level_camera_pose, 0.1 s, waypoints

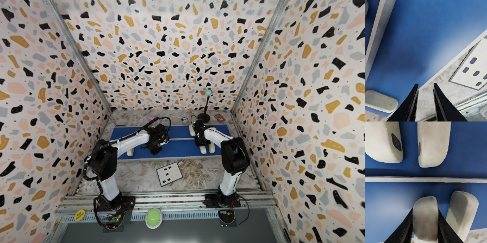R 167 819 497, 11 97 24, 99 -13 9, 36. L -162 791 413, -4 100 6, 67 7 -74, 27. Camera 873, 2 75 66, 100 -3 0
R542705374511597524599487509036 L460698353496600506567507426027

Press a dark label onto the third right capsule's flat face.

R542688376511596526599487508019 L475695341503600506550504414027
